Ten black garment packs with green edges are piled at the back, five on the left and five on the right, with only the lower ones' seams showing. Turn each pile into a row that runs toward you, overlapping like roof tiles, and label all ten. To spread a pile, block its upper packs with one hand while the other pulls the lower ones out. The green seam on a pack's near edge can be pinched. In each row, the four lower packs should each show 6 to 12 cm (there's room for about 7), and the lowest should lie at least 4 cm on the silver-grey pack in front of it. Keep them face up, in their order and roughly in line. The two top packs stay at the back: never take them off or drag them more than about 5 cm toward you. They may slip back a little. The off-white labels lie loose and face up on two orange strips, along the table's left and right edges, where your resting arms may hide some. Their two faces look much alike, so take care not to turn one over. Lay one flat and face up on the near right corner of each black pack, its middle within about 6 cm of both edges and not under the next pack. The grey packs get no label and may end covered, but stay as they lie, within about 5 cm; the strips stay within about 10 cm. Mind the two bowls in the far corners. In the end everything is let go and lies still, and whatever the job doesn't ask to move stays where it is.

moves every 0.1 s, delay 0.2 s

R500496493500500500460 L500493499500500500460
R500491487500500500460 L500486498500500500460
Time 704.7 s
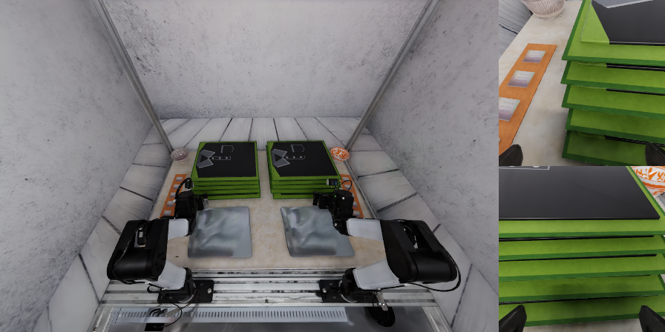C549 R593683365506549587600496496097 L427687362478552583597509521096

R494478470500498497460 L500473497500500500460
R487465458501496495460 L500460497502500500465
R462467462501488485467 L504454500502500496474
R441480470499482476486 L508455501501499492490
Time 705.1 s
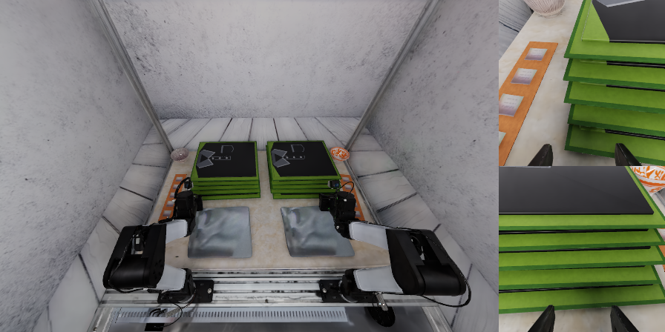C549 R593679360506549587600495496040 L427684360478553582597509521040

R428500480495478467500 L516468503498498484500
R430503488496479463500 L523481503496498477500
R433491498501481462500 L528492505495498471500
R432484503504480462500 L530495505496497468500
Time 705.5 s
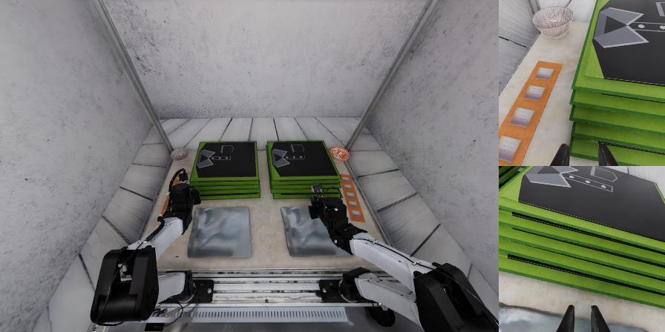C549 R570673350493548587595475521017 L429670361480552583597501523022

R431483503506480462500 L531494507497496467500
R430485502506479462500 L532494509497496467500
R429487501505478462500 L532494510497496467500
R428487500505477462500 L532492511498496466500
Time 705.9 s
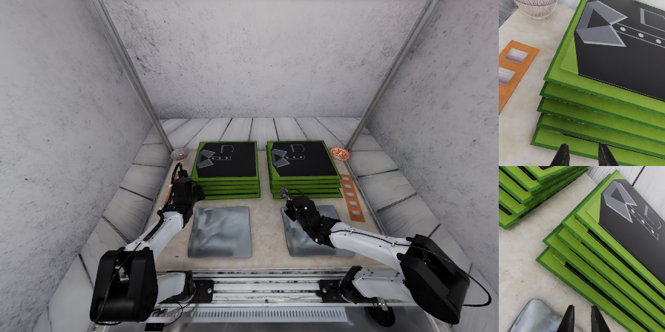C549 R539670350485551585566441547017 L438669362494560580592472527022

R428487500504477461500 L533490511499496466500
R427489498504476461500 L533489512499496466500
R428497499503477462500 L534487513499496466500
R429505498502478464500 L533485514500496466500
